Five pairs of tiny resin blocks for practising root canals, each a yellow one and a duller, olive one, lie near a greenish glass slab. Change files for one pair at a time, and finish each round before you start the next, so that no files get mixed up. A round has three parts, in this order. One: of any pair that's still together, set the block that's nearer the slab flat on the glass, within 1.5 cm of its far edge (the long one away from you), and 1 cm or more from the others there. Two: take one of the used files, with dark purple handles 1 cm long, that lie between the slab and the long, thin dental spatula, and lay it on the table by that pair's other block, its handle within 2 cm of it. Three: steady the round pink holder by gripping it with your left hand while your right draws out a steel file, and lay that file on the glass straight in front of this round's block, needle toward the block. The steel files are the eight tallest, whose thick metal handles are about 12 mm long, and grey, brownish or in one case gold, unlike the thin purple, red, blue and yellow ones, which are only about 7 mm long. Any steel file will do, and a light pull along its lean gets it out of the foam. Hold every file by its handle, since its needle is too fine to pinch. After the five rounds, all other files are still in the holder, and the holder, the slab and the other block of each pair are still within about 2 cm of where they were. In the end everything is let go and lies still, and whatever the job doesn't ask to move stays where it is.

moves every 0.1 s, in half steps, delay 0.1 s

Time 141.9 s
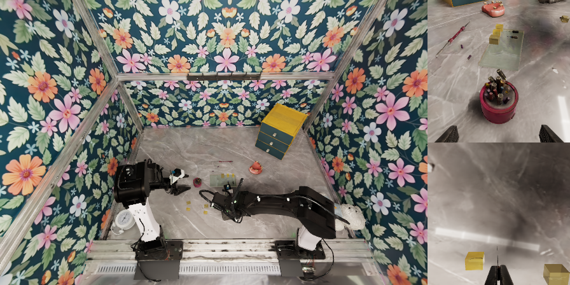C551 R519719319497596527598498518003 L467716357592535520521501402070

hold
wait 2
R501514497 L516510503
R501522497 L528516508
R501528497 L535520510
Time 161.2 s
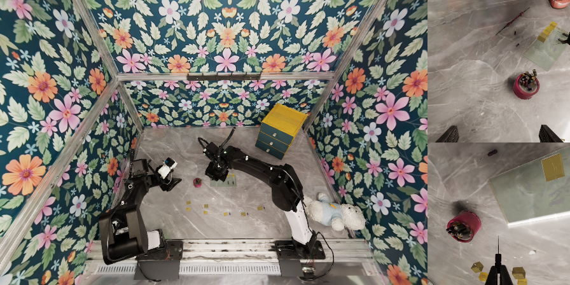C551 R498704355473596508589527464002 L453697357560560553567497426069

R536478514557472475499 L430512499488440510500
R536476516558472477499 L429512500492438509500
R533474519558472477499 L428510498494438508500
R533474519558474477499 L430510499496440508500
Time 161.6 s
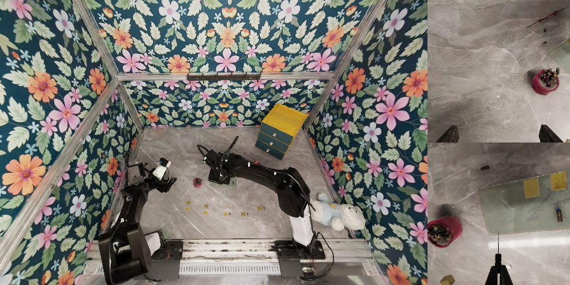C551 R504706354485595526597519485002 L444696355540564566586498449069

R530470522560474477499 L433508500497444505500
R531476519560474477499 L444510503497456505500
R531478519560474477499 L454512502497466505500
R524500522551478484499 L465512503497476505500
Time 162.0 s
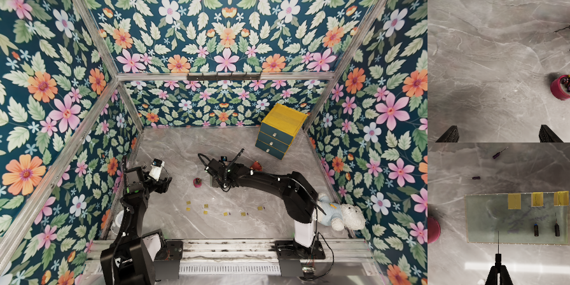C551 R510708353493589544600508502002 L439695354526564572594498467069

R514516525543484490499 L473514502497482505500
R504522524534490495499 L477512501497486505500
R498518521531492498499 L480512502497490505500
R494514521523496499499 L482512502499492504500
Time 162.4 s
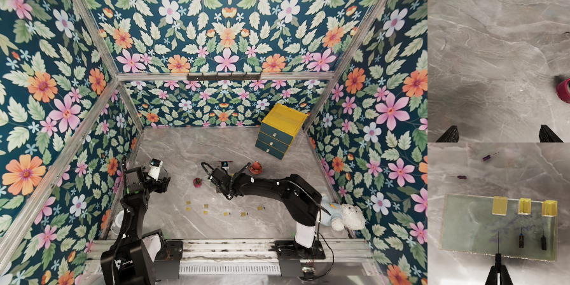C551 R513714354494584554600501509002 L438695354523565572596498471069

R497518518516498499499 L482512502499492504500
R500520515511500496499 L486510502499494504500
R504514511510500497499 L490506503499496504500
R507512508507502496499 L494504502
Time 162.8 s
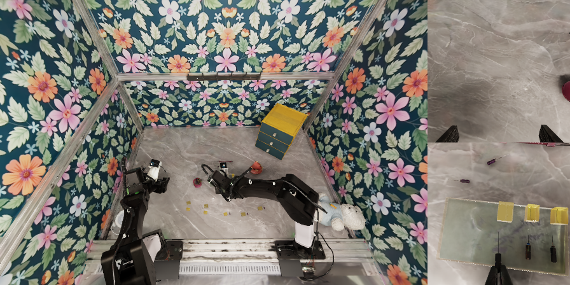C551 R512718356493582557599501510002 L436696354520565573597500474069

R508514506507502496499 L498504501
R508514506506502494499
R508514506507502496499
R508512506505502496499
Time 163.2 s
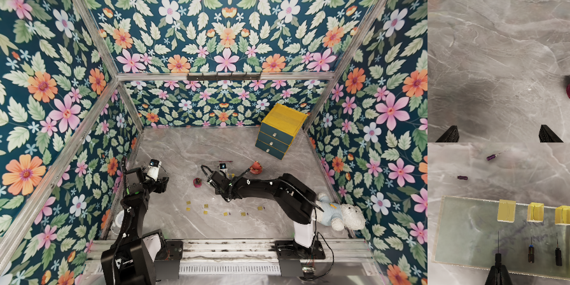C551 R512720356494582557599500510002 L435697355519565573597500475069

R506508506505502496499
R508508506505502496499
R506506504506502498499
R506500506508502498499
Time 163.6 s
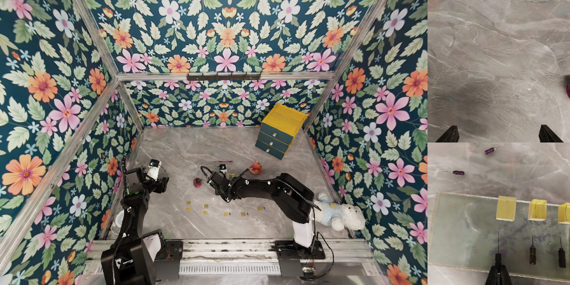C551 R512722355495582556599499510002 L435697355519566573597500475069

R504498505508502499499
R506498504508502498499
R506498506508502498499
R508500506508502498499
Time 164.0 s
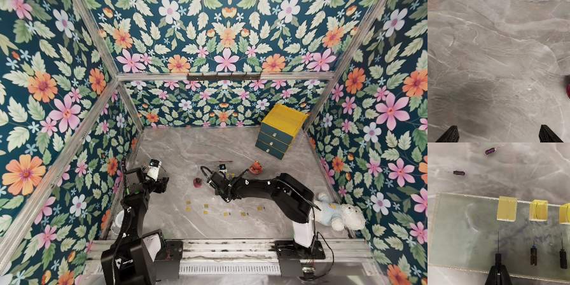C551 R512721356495582557600499510002 L435697355519566573597500475069

R508500506506502498499
R507500502
hold
hold
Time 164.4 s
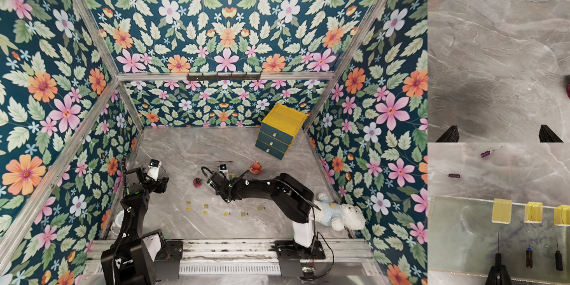C551 R513722356496581559600498509002 L435697355519566573597500475069

hold
hold
hold
R500498500500500500533
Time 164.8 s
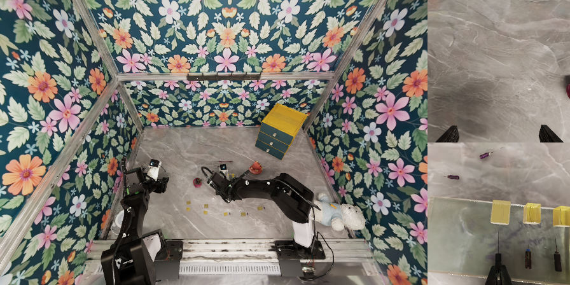C551 R513722356496581559600498509002 L435697355519566573597500475069

R500498500500500500533
R498498501500500500522
hold
hold
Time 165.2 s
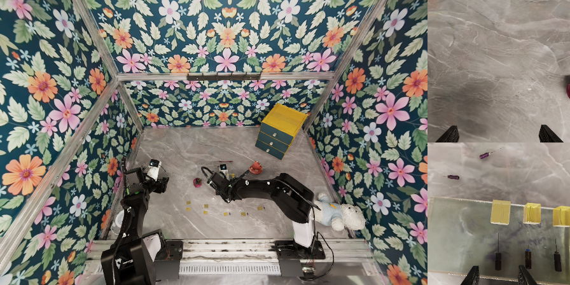C551 R513722356496581559600498509034 L435697355519566573597500475069

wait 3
R499470498
R501440497
R484430476496500499500
R463426455494498502500
R457440444492498502500
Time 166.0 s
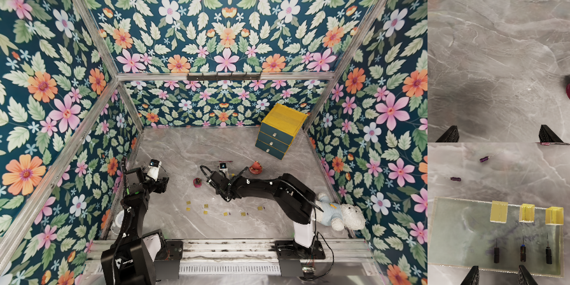C551 R510715355497581558599497510034 L435697355519565573597500474069

R459468431488502502500
R466486427485506500500
R468492433485508500500
R462504428483506499500
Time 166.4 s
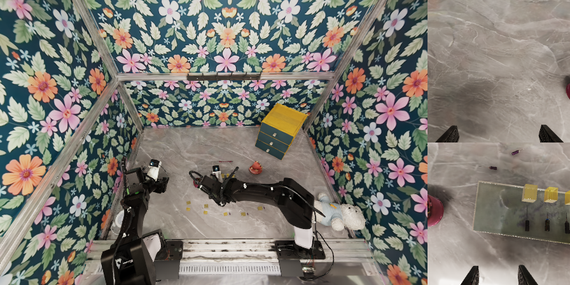C551 R502709344494583555599499512034 L435697355519565573597500474069

R463516424480506496500
R467520429480506496500
R469524430480506498500
R476524438482506497500
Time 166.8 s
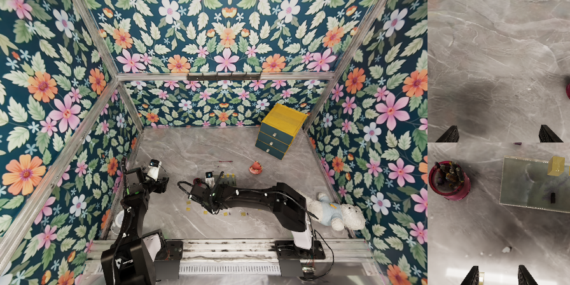C551 R495710336494586551599499512034 L435697355519566573597500474069

R479526448482506497500
R482524455485506499500
R486522463487506498500
R492518469489504497500
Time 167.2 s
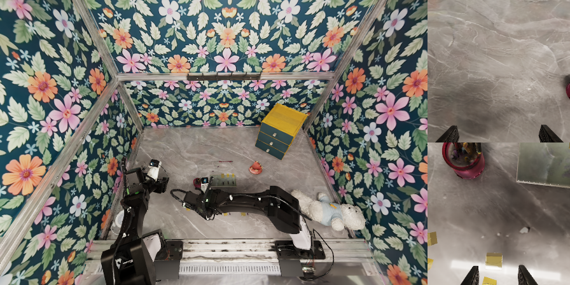C551 R491712329495588547599500511034 L435697355519566573597500474069

R496520480489504499500
R501522489491504499500
R501526496493504498500
R501532497493502498500
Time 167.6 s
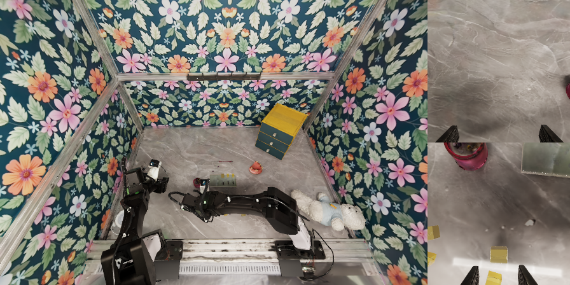C551 R490714327495589546600500510034 L435697355519566573597500474069

R502534499494502500500
R502530499494502500500
R503526495494502500500
R503522495493502498500
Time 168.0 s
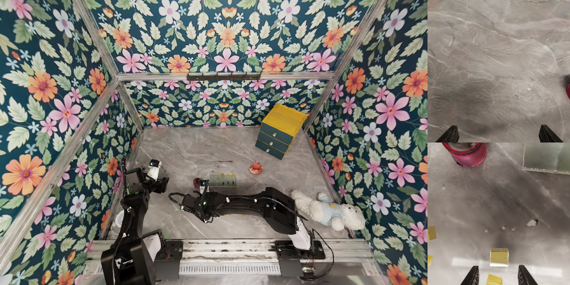C551 R489715327495589546600501510034 L435697355519566573597500474069

R504522494493502498500
R506522494493502498500
R506520494493502498500
R507518496493502498500
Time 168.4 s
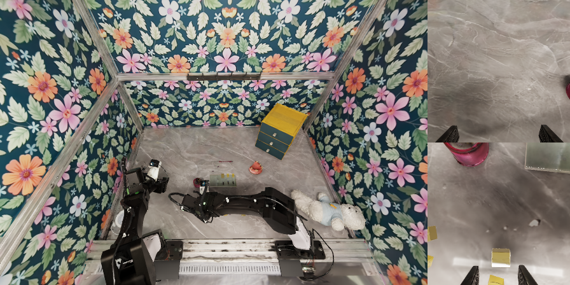C551 R489716327495589545600501510034 L435697355519566573597500474069

R506514498
R504508501
hold
hold
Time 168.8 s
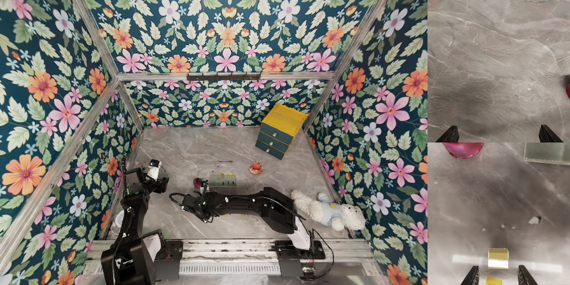C551 R490718327496590543600500509034 L435697355519566573597500474069

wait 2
R499508503
R499514503501500497500
R497516503
R497516505
R498514507501500497500
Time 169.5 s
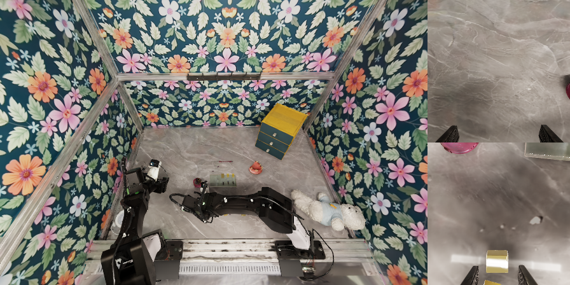C551 R490721327497591542600499509034 L435697355519566573597500474069

R496512508
R496514508
R496510508
R496504506
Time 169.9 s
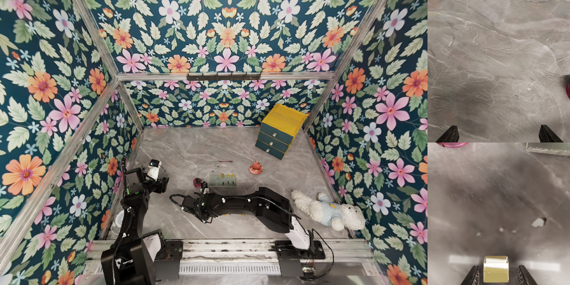C551 R490724327498591542600498508034 L435697355519566573597500474069

R497500505
R497498505
R499498504
hold
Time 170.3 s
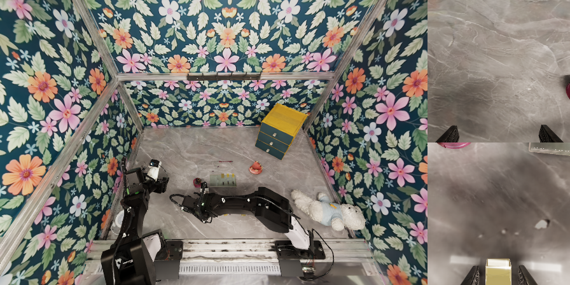C551 R490724327498591542600499508034 L435697355519566573597500474069

hold
R499498503501500497466
R499498503501500497466
R499498503502500499482
R497498503502500499482
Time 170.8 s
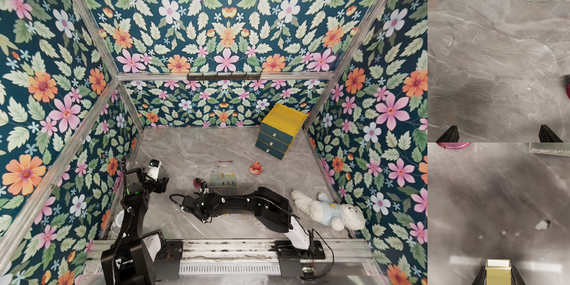C551 R490724327498591542600499508019 L435697355519566573597500474069

R499498503502500499482
R499498503
hold
R500462500
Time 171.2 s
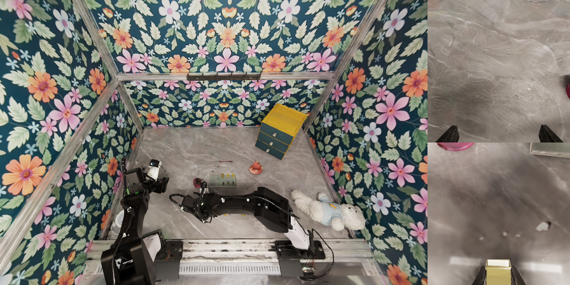C551 R489724328498590543600499508019 L435697355519566573597500474069

R502428499
R507416515500486500490
R514416529501470502490
R522432541501456502490
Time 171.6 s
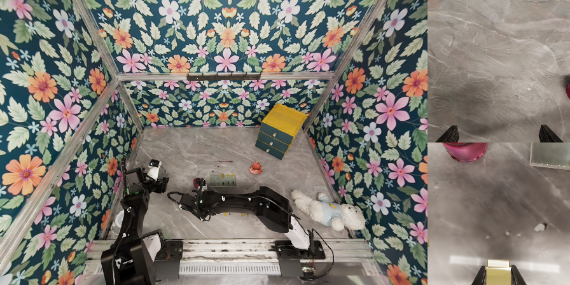C551 R489718329498590543599497511020 L435697355519566573597500474069

R523450545499448503490
R515470539499442503490
R505480534497438505490
R498478534499434509490
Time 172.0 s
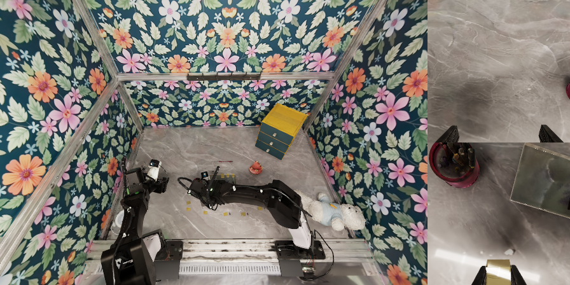C551 R496715339493591541594493533020 L435697355519566573597500474069

R493472536498434513490
R491464538499434515490
R489464537500432515490
R490466535500432515490
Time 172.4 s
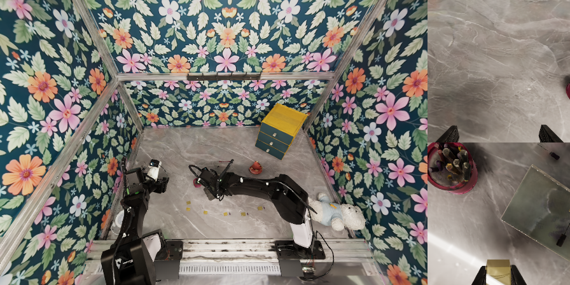C551 R499715347483592535582494557020 L435697355519566573597500474069

R491468532500430515490
R493470532498430513490
R495470529498430513490
R493470530498432513490
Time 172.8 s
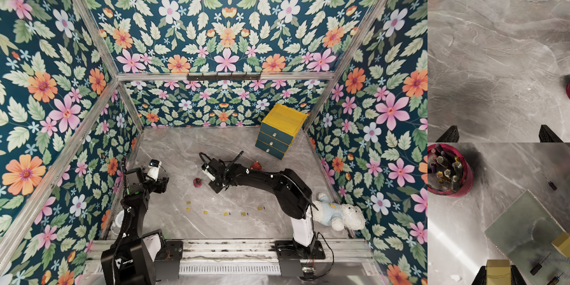C551 R502715355474593527563495577020 L435697355519566573597500474069

R489474531498430513490
R492484528497430511490
R497494524494430508490
R502498518494430506490
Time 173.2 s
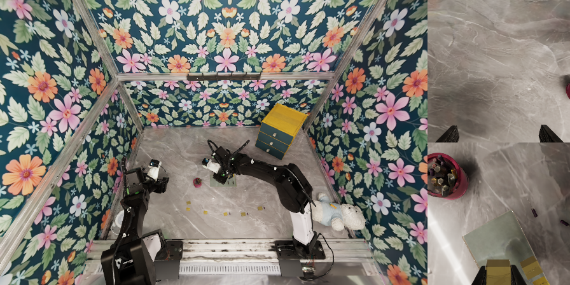C551 R504713364465592519540496592020 L435697355519566573597500474069

R500496519494430508490
R496492501494446508490
R493504490492460509490
R489512480492470509490
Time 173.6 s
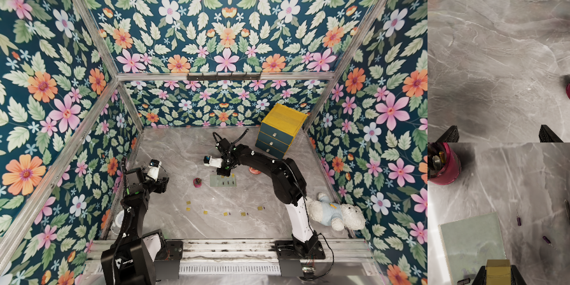C551 R506714369463592511519496598020 L435697355519566573597500474069

R485516486493474511490
R484516488494478513490
R484508495495482512490
R485502499496486514490
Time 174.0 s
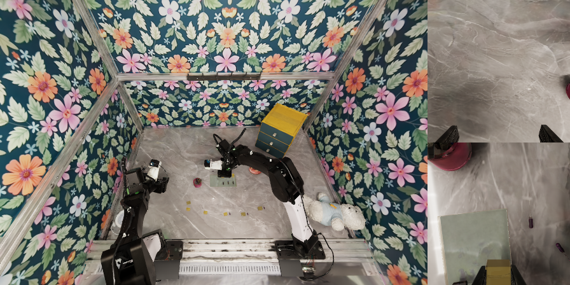C551 R507719368463593505509498600020 L435697355519566573597500474069

R481500500496488514490
R480500498496488514490
R481500500498488513490
R480496496498490513490
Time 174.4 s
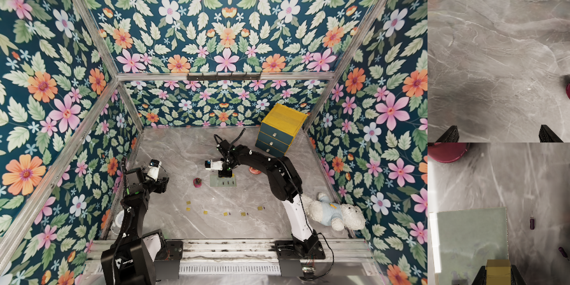C551 R507721369463593503505499600020 L435697355519566573597500474069

R480490496498492513490
R480486496496494514490
R481488493496494514490
R481488493496494514490
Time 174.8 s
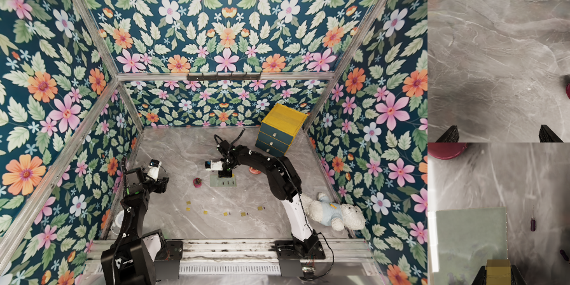C551 R507722369463593503504498600020 L435697355519566573597500474069

R481488493496494514490
R483488493497496511490
R488490495497498509490
R492494496
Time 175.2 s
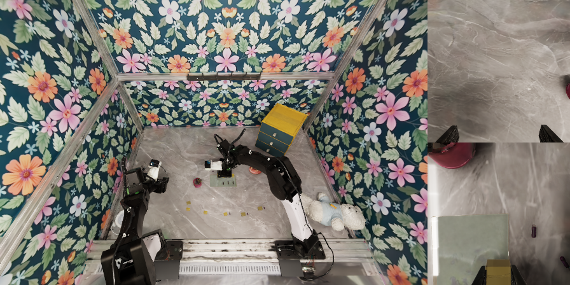C551 R505721369458591501502500600020 L435697355519566573597500474069

R497496497
hold
hold
hold
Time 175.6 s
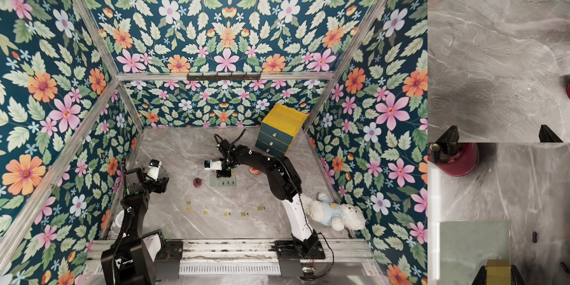C551 R505721369457590500501500600020 L435697355519566573597500474069

R504498499
R504498499
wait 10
R499502498
R497508497
R496506499
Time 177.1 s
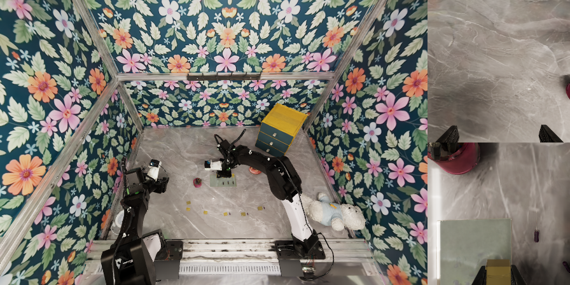C551 R505722368457590499501501600020 L435697355519566573597500474069

R494502502
R493500504
R493500504
R493500504
R492500502
R492500502
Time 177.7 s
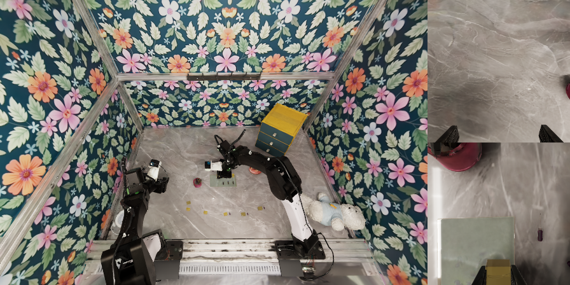C551 R505722368457590500501501600020 L435697355519566573597500474069

R494500502
hold
hold
hold
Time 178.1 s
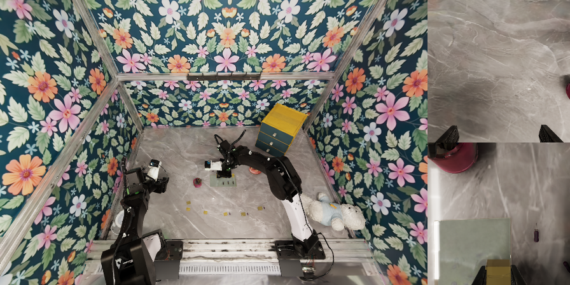C551 R505722369457590501502500600020 L435697355519566573597500474069

hold
R500502500500502500514
R500502500500502500508
R500502500500500500506
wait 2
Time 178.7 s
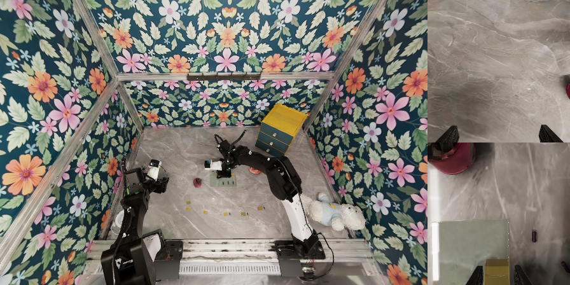C551 R505722369457590501503500600027 L435697355519566573597500474069

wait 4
R503468497
R503434495499500496500
R488426516499500492500
R474426538503502491500
R477454533503500491500
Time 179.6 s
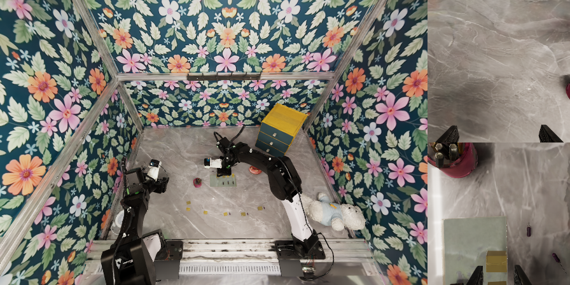C551 R502710373456590505503496600027 L435697355519566573597500474069

R491524511493500483500
R505570496484502476500
R500574500485502480500
R496554508491500484500
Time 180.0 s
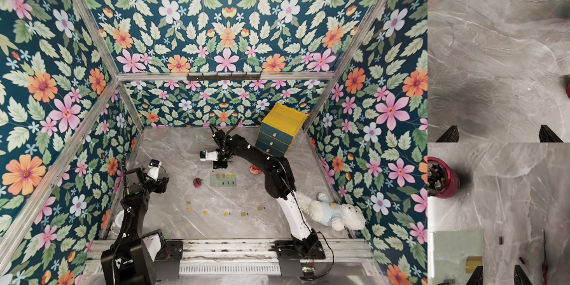C551 R500710377460592505503496600027 L435697355519566573597500474069

R497530503494500489500
R496524501498500492500
R498530494496500495500
R494536496
